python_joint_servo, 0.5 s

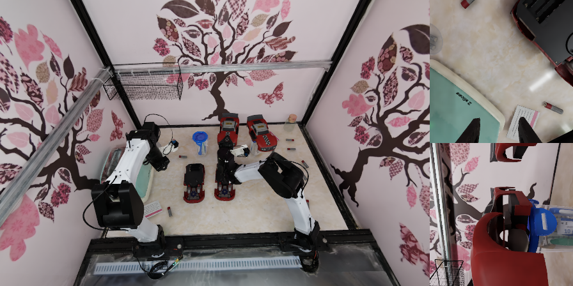R joints 48 124 69 53 58 88, 456 -18 179, 98 -18 -2, -3 -6 -100, 36. L joints 1 90 80 -71 1 46, 310 304 181, 18 0 -98, -70 -70 -12, 40. Camera -150 49 860, 65 0 -76, -3 -100 -3
right.servo_j([0.831, 2.162, 1.200, 0.927, 1.007, 1.538])
right.gripper.move(0.036)
left.servo_j([0.018, 1.565, 1.403, -1.239, 0.012, 0.797])
left.gripper.move(0.040)

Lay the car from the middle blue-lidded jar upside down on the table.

right.servo_j([0.832, 2.110, 1.212, 0.939, 1.014, 1.541])
right.gripper.move(0.000)
left.gripper.move(0.039)
